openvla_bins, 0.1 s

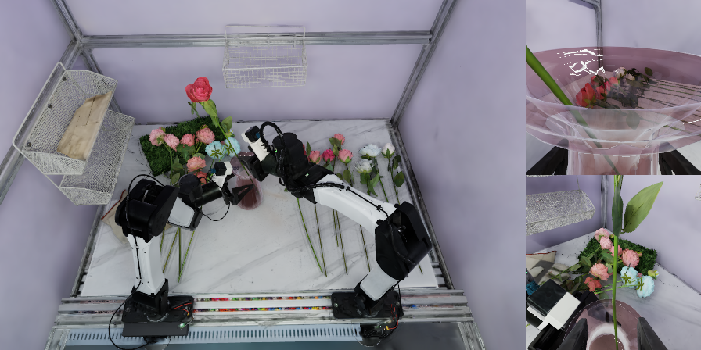R -47 -60 917, -72 -28 63, 62 -66 41, 40. L -59 11 1022, 90 -37 24, 44 74 -51, 74. Camera 994, -1 -56 -83

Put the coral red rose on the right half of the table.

121 124 132 127 128 128 108 128 128 128 128 128 128 180
